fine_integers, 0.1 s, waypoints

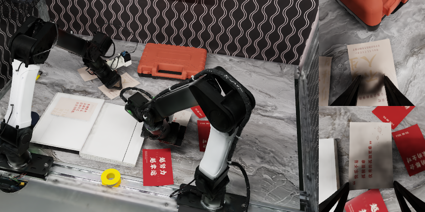R 195 -126 45, 50 -10 -86, -11 -99 5, 91. L 441 134 16, 34 -34 -88, -69 -72 1, 50. Camera -569 -286 938, 70 17 -70, 23 -97 0
19508,-12605,4520,29497,-1491,8099,9085,44120,13445,1611,26650,-10743,6740,5007

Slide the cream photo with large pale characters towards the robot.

20133,-12211,5509,29556,-1779,8588,8946,43737,13395,979,26596,-10717,6768,5141
